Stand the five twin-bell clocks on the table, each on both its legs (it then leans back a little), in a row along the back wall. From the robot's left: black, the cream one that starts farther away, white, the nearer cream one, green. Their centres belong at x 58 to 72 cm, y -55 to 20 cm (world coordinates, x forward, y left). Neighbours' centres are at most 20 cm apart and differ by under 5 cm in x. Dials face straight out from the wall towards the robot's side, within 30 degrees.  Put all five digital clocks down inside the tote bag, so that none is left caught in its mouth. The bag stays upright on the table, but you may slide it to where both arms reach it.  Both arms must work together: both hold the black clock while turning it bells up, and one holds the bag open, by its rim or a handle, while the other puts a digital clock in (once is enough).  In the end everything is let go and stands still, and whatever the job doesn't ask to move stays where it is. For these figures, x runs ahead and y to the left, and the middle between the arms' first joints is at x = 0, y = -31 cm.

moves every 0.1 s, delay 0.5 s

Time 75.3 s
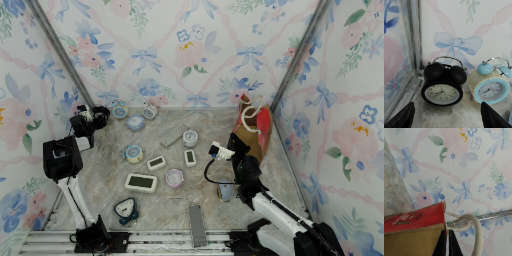C552 R540657365494494600530405496005 L364694423490527596597483515079

R521488481516501558500 L588536476472524512500
R523492482516500558500 L586532476473523513500
R526498482516500558500 L584525478475523513500
R527501483517499558500 L583523477475522514500
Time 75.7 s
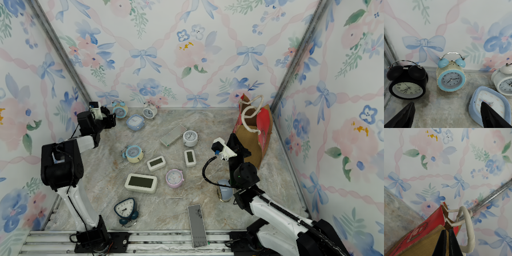C552 R540650361503480598572432484005 L391690420507537593600493495078

R528507484517499557500 L581526475474522514500
R529511485517498557500 L580535474473522515500
R529516486517497556500 L574547472470521516500
R528519487517497556500 L568554469469519516500
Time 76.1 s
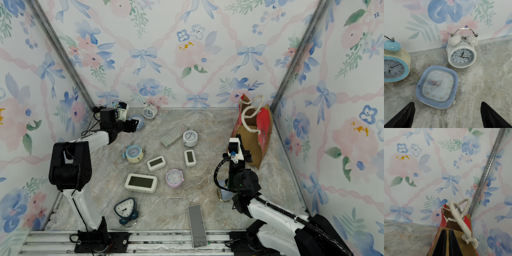C552 R546647356517472594596483477005 L422695416525557578595500469078

R526524490516497556500 L550551470472515515500
R524527492516497556500 L536545471476512513500
R521530493515497555500 L514539476481507511500
R518535495514497554500 L500535482485504508500
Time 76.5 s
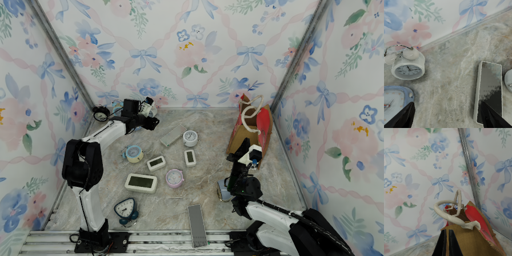C552 R554648352533471590589540480005 L452691414536569563585505447078

R512539497512497553500 L491532486487501507500
R509543499511497551500 L492529490490501505500
R505541501508497544500 L493527493491500504500
R502537501506497537500 L494527494492500504500
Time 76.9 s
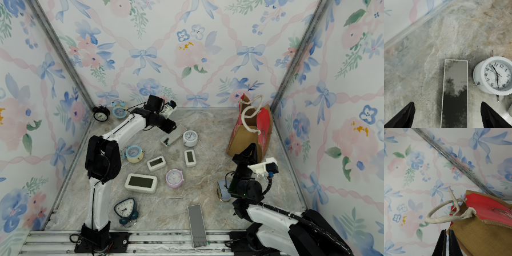C552 R560653349545477586552585496005 L470696410538581546575503434078

R500529502502498523500 L494524495493500504500
R500520501499500512500 L496515496495500502500
R500514501497500504539 L498504499
R500510501496500500539 L500497501
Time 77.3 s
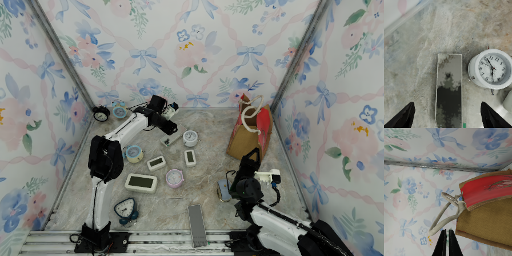C552 R564660348551488585500599513005 L470698407536584542574501433078

R500508501495500498521 L501495502
R500506500495500497500 L501498500
R500504500496500497500 L501498500
R500501500498500498500 L501498500
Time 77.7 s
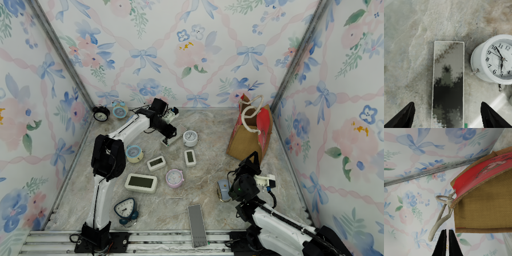C552 R564666348551495586478596518022 L468705405533588535574499433078

L501498500
L501498500
R491496485 L501498500
R482493470 L501498500
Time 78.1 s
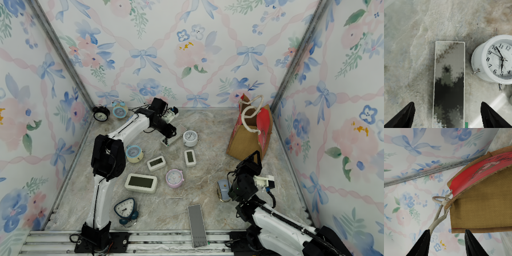C552 R564668348550497586479597515043 L468704406533588536574499433078

R480485464
R489482465498505499500
R502490476497508498500
R507495485498508499500
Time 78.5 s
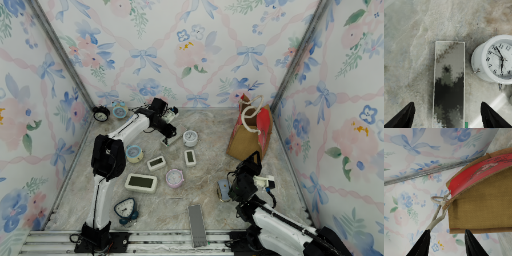C552 R563668348551498586480597515043 L468704406533587536574499433078

R508499493499506499500
R506501495499503499500
R505502496
R504504497
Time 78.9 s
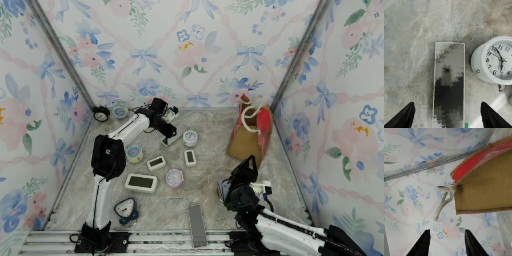C552 R555661338547496588478596516043 L468704406533587536574499433078

R501505498
R500504499
R499502500 L500498500
R498501501
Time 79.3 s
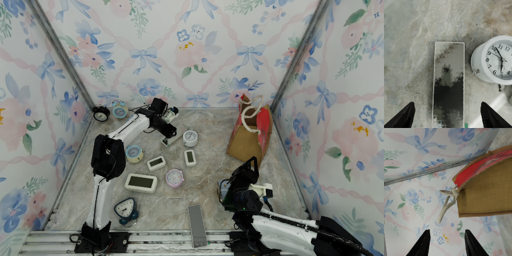C552 R557660337551497586479597516043 L468704406533587536574499433078

R498501501
R498501501
hold
hold
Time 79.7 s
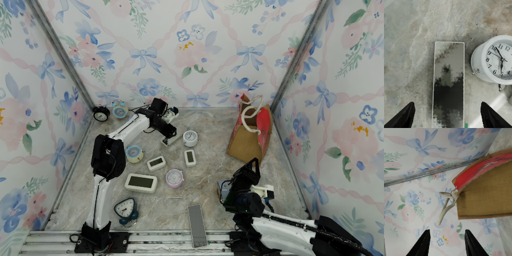C552 R558661336552497585480597515043 L468704406533587536574499433078

hold
hold
hold
hold
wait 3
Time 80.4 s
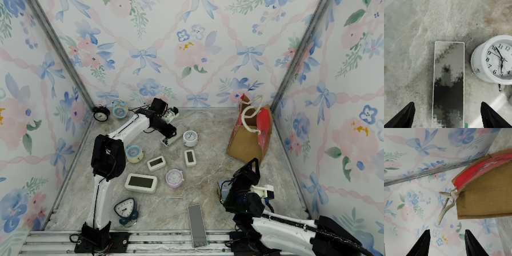C552 R558661336552497586480597515043 L468704406533587536574499433078

hold
R500498504495498488517 L501512501500501501500
R500497508489496476517 L503523502500502501500
R500496514482494459509 L502530502
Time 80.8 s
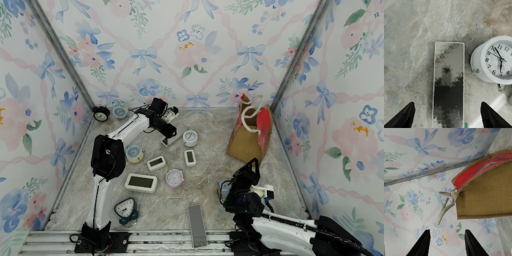C552 R557661336552498586480597515043 L468704406534587536574499433078

R499495518476493447500 L502535502
R495496522473492437500 L502537502
R492496524471491432500 L502537502
R492492524474491430500 L502536501
R492489523476490430500 L501536500
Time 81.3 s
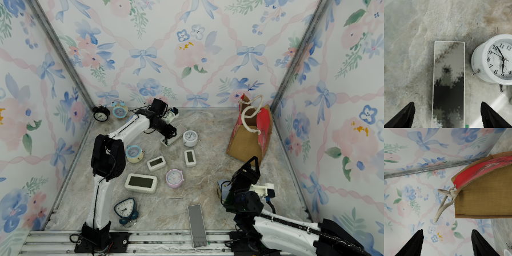C552 R558661337549495587494599509060 L468706406534587536574499433078

R491487522479491430500 L501532499
R491485522481491430500 L501527500
R491483521485491429500 L501523500
R492481521487491429500 L501524499497501501500
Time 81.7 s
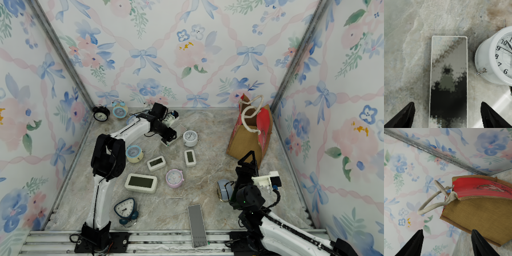C552 R559661343539492592552584485060 L468712406534586537574500432078

R491480521490491428500 L500524498497501502500
R491479521492491428500 L500525498496501502500
R491478519496492430500 L500523497496501502500
R492477517499492433500 L500516497497501501500
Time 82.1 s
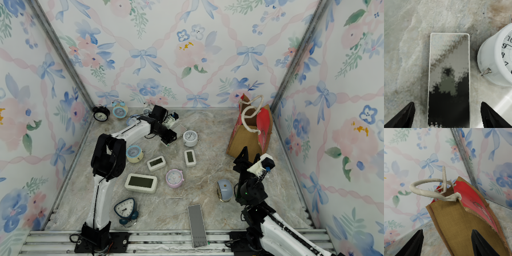C552 R559661350526491596593527477060 L468714406535586538574500432078

R492475513502492444500 L500505499
R494471510506493455500 L501497500
R495471506508495471500 L501496501
R497472503509498483500 L500496501
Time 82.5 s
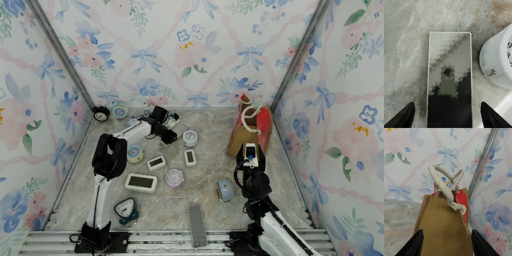C552 R558661356512494599590458486060 L468719406534587536573500432078

R500473501509500492500 L500496501
R503472501510501497500 L500497501
R504471500510502499500 L500497501
R504471500510502500500 L500497501
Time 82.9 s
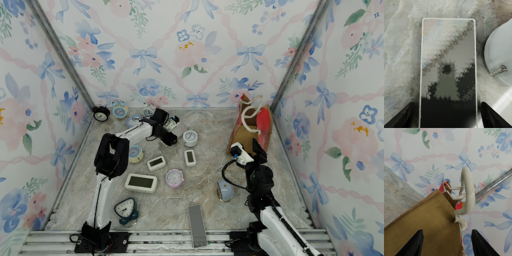C552 R556662360500497600560420498060 L468721405534588535573499432078

R505474500509502501500 L500497501
R505481500507502501500 L500497501
R504490499504502501500 L500497501
R502496499 L500497501
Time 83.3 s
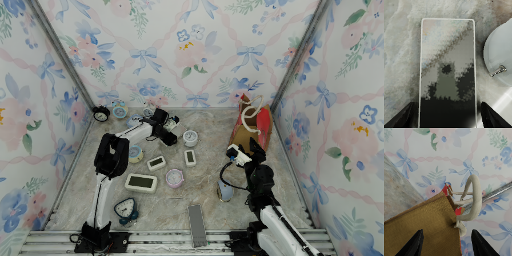C552 R555662360497497600554416499060 L468721405534587535573499431078

R501500500 L500497501
L500497501
L500497501
L500497501
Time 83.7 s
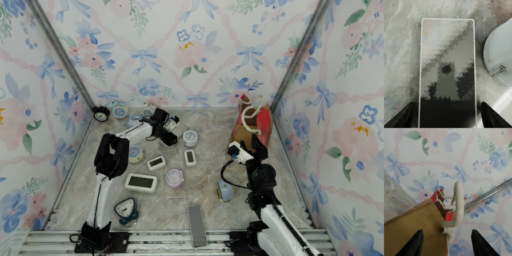C552 R556655360498489599554416492060 L468721405534587535573499431078

L500497501
L500497501
L500497501
L500497501
L500497501
L500497501
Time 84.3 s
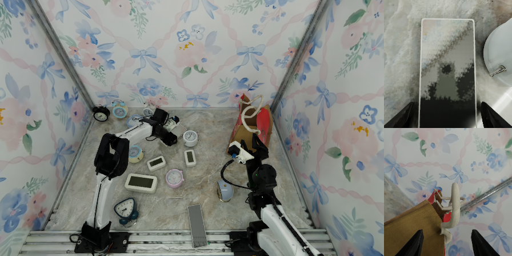C552 R556655360499488599554417491060 L468721405534587535573499431078

L500497501
L500498501
L500498501
L501498501
L501497501
L500498500
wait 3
R501495506 L500500499500500500467
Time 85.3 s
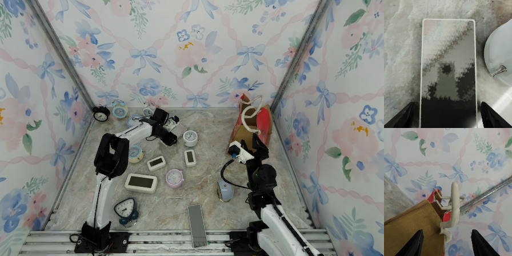C552 R556655360499488599554417491060 L468720406534587535573499431078

R503490511 L500500499500500500467
R503487516 L500500499500500500481
R502489516 L500500499500500500488
R499495516 L500485499500500501488
R498495515 L500469499500500501488
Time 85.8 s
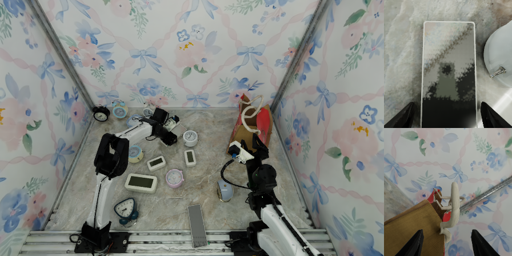C552 R556655361499489599554417491060 L468720406534587535573499431064

R498493515 L500456500
R498490515503498500500 L501446502
R498489510504498500500 L500452487501505500490
R498489504504498500500 L498463469500511501490
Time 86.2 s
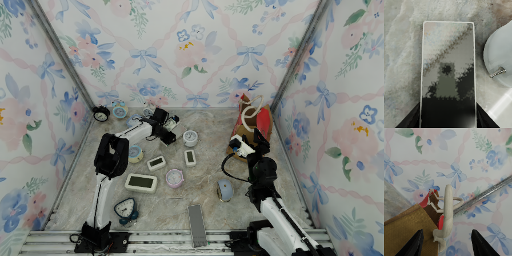C552 R558652366501491600554417491060 L468720405534587535573499431058

R499490500504498500500 L497476441498521501490
R499490499504498500500 L497485422497529502490
R499490499504498500500 L499488413498534501490
R498490499504498500500 L501486413499537500490
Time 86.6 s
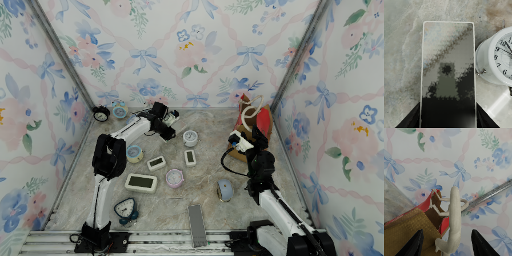C552 R557653371501493600554416494060 L468706406535586537573500431058

R498491499504499500500 L504486411500539499490
R499493500 L505488409500540499490
R500496500 L503493406499541499490
L501497405497541500490
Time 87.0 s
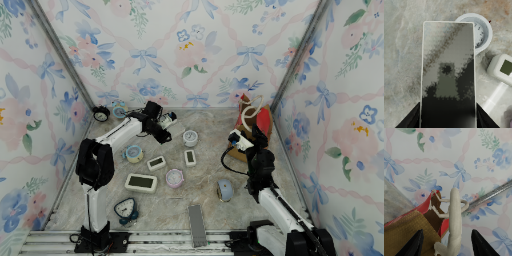C552 R557653371500492600554416493060 L464697386540588527557500418058

L500505404497541500490
R500503500 L499511402496540500490
R500503500 L497524403495539501490
R500503500 L496532407495538501490
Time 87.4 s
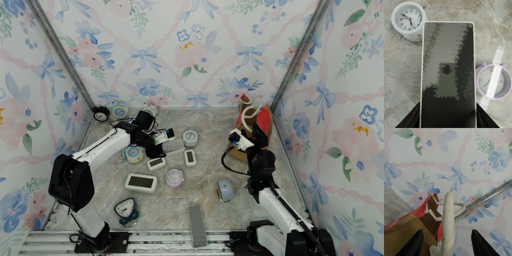C552 R557650371499489599554417491060 L464690359547587514525502403058

R500503500 L497539420495533500490
R500503500 L497541431495529500490
R500503500 L501539457497520499490
R500503500 L505536476498512498490
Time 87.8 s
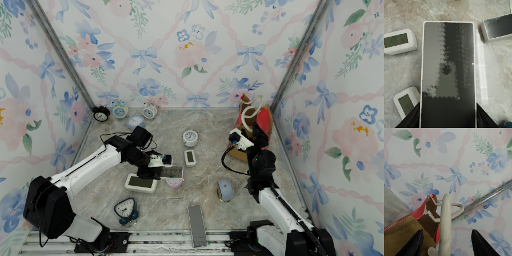C552 R557650371499488599555417490060 L464691330549587496486503401058

R500502500 L507531491498506497490
R500503500 L507528495498504498490
R500503500 L505527496497503499490
R500502500 L503526494496503499490
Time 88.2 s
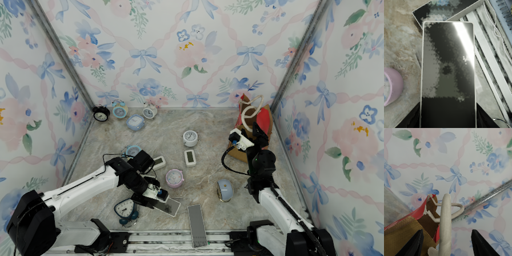C552 R557650371499488599555417490060 L462704307542588479457499410058

R500503500 L502527493496502500490
R500503500 L501527492495502500490
R500502500 L501520493495502500490
R500502500 L501513493495502500490
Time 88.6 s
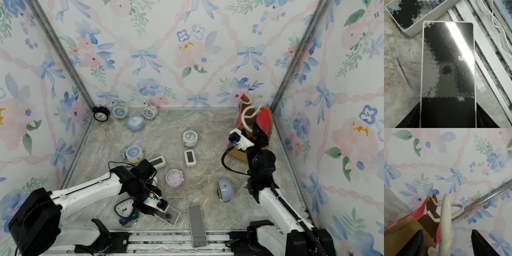C552 R557650371499488599555417490060 L462711306543588480454502411058

R500502500 L501508493495502500490
R500502500 L500507491494502501490
R500502500 L499507489494502501490
R500502500 L499508489493502502490
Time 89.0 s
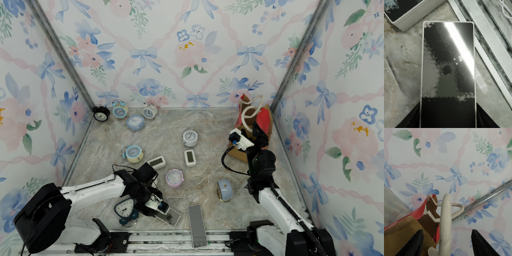C552 R557650371499488599555417490060 L462718306543588480453503412058

R500502500 L498506491494501501490
R500502500 L498504493496501501490
R500502500 L499501495
R500502500 L499500497
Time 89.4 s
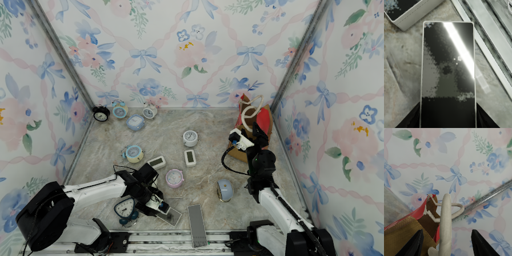C552 R557650371499488599555417490060 L463718307544587480453504412058

R500502500 L499501498
hold
hold
R500502500
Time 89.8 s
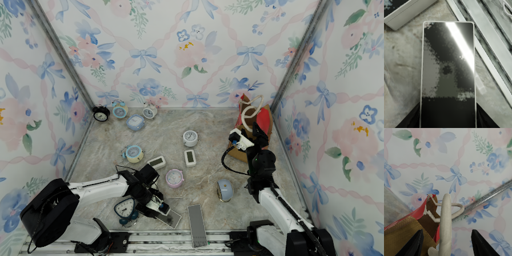C552 R557650371499488599555417490060 L463719305544587476452500412058

hold
hold
hold
hold
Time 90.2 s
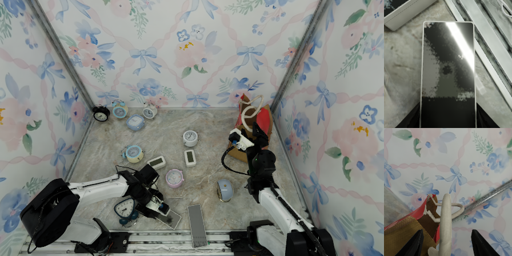C552 R557650371499488599554417490060 L463720305544587476452500412058

hold
R500500500500500500460 L500500500500500500521
R500500500500500500460 L500500500500500500521
R500500500500500500466 L500500500500500500515
R500500500500500500487
R500500500500500500493
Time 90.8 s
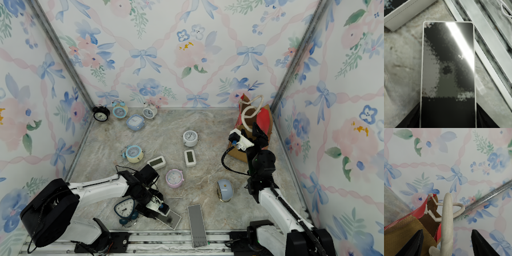C552 R557650371499489599554417491060 L463720305544587476452500412058

R500500500500500500493
R500500500500500500494
hold
hold
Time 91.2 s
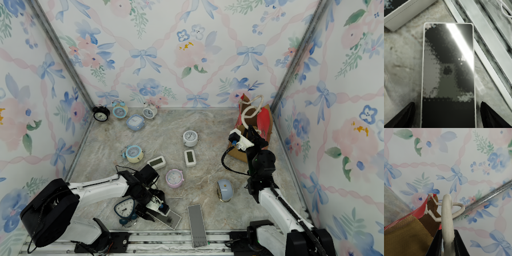C552 R557650371499489599554417491014 L463720305544587476452500412078

L500486500
L500472501
L500457501
L502447503502499499500
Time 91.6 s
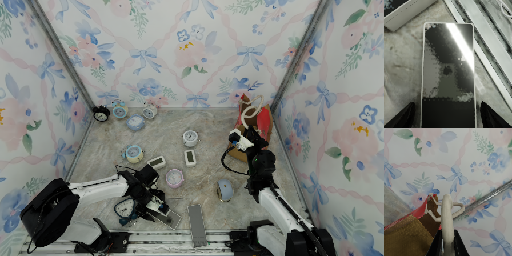C552 R557650371499489599554417491014 L463720305544587476452500412078

R485498493501500503490 L493455500498489503514
R471496485502500507490 L485466498494479506514
R470492479506501517490 L474477498490461511508
R480484477509503527490 L468482502488448514500
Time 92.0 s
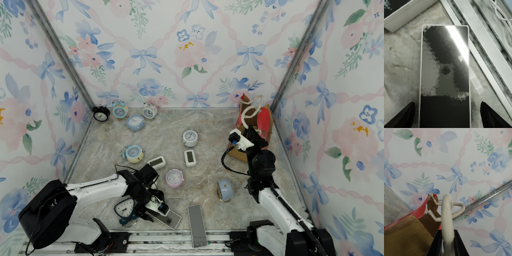C552 R557650371499489599554417491014 L463714305544587476452500413078

R497478477513505539490 L463485507487437517500
R506475477516506548490 L459490507485432518500
R512475476518504554490 L457496507484429519500
R515477476519503557490 L456499507485428519500
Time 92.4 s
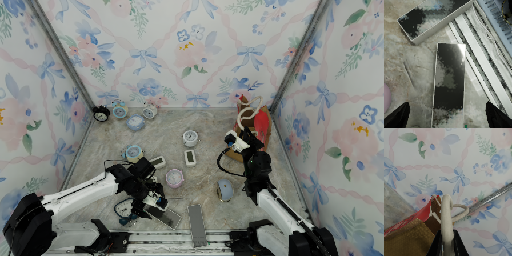C552 R548652368496490599557418494013 L462702304546586480463498407091

R518480476519502558490 L456504508485427520500
R519484477520501559490 L455507509486427520500
R521490478520501559490 L455510510487426519500
R522495479520500559490 L454511510489426519500
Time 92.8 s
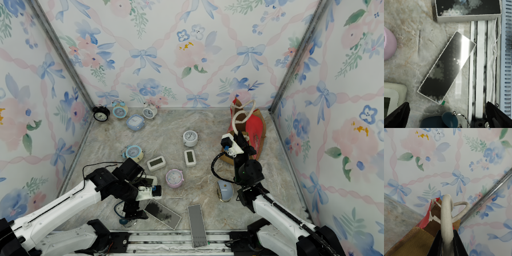C552 R545650362504482598581444486012 L452696304542591494521484404091

R523500480520499559490 L456512509491429519500
R524504481520498558490 L457513507491433519500
R525509483520498558490 L464512506493444517500
R525512486520497558490 L468509505495453514500
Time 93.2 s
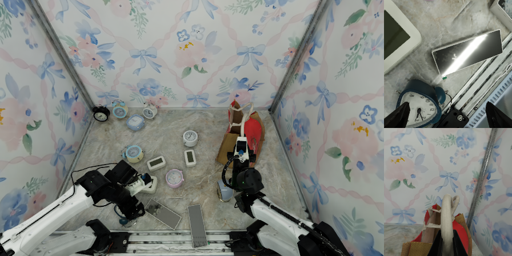C552 R549647356519474595597493479012 L441698305526597501578480441091

R523517488520497557490 L477505504498469511500
R522521490519497557490 L483502503500481508500
R519524492519497556490 L488501502501490507500
R517526494518497556490 L489501502501494506500
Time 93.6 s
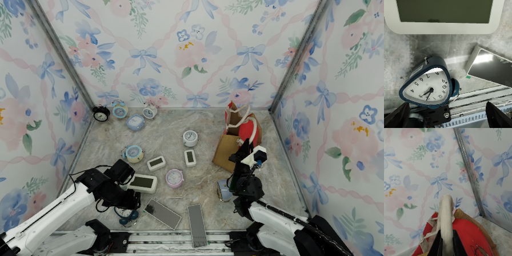C552 R556650351535473590586547481012 L432701306511599501599489502091

R511531497517496554490 L489501502501495506500
R508534499516496554490 L489501502501496506500
R504532500514497547490 L491500502501497505500
R502528501512498541490 L493500501501498503500
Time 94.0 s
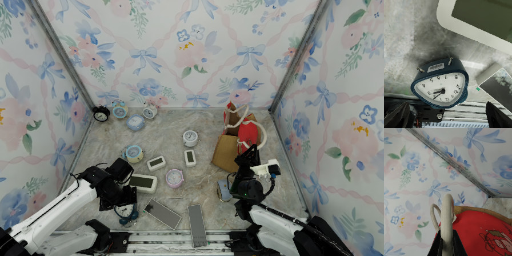C552 R562655348546480587549587495012 L429702307506600499597494524091

R501519501508499527490 L496500501
R500511500504499517490
R500504500502499509533
R500501500501500505533
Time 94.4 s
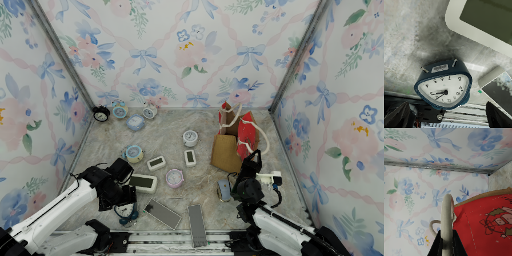C552 R565663347550491586500599511012 L428703307503600500596498527091

R499499501501500502525
R499498501
R499497501
R500497501
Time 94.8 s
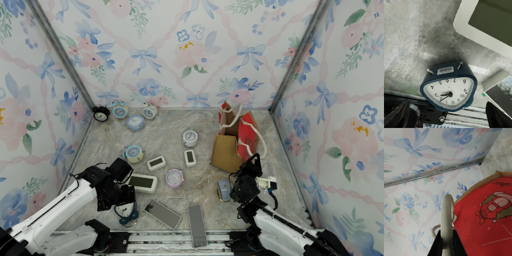C552 R566668347551497586478596517019 L426703307501600500596499528091

R500497501
R500497501
R490495485
R481494470
